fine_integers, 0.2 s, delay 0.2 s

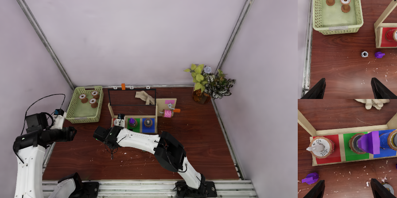R 278 85 129, 67 -8 -74, -11 -99 1, 73. L 230 356 223, 57 -1 -82, -1 -100 1, 73. Camera -112 -68 900, 63 0 -77, -1 -100 -1
27772,8488,12937,28810,-1537,11224,7347,23018,35556,22325,29881,-178,9369,7253

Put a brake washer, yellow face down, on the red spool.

23328,2550,11902,29987,-3373,7634,7412,23024,35560,22330,29897,-172,9380,7358
